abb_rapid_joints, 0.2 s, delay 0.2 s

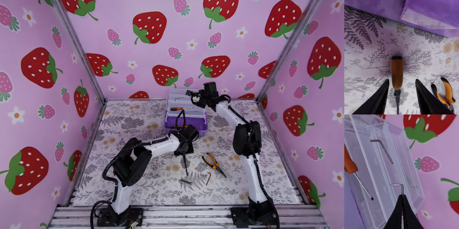R joints 18 140 126 -23 -7 -57, 632 -89 141, 73 34 -59, 68 -36 64, 3. L joints -46 114 79 -35 -6 -53, 317 -4 36, 30 -17 -94, 10 -97 21, 53. Camera -117 65 880, 64 0 -77, -1 -100 -1
T_ROB_R: MoveAbsJ [17.7,139.9,126.4,-23.1,-7.1,-56.9], vmax, fine, tool0;
T_ROB_R: g_MoveTo 3.3;
T_ROB_L: MoveAbsJ [-46.1,113.6,79.0,-35.5,-6.0,-52.6], vmax, fine, tool0;
T_ROB_L: g_MoveTo 52.8;

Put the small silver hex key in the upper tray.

T_ROB_R: MoveAbsJ [17.8,141.4,126.5,-22.0,-6.9,-56.8], vmax, fine, tool0;
T_ROB_R: g_MoveTo 0.0;
T_ROB_L: MoveAbsJ [-45.6,115.7,78.7,-35.3,-5.7,-51.6], vmax, fine, tool0;
T_ROB_L: g_MoveTo 53.1;
